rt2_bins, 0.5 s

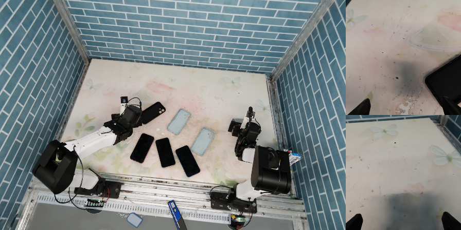R 379 -355 57, 87 -13 -48, -14 -99 1, 94. L 334 223 101, 72 23 -66, 24 -97 -7, 88. Camera -128 -24 988, 48 3 -88, 10 -100 2

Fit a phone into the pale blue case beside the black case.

0 128 128 128 128 128 128 0 80 24 123 82 210 139 18
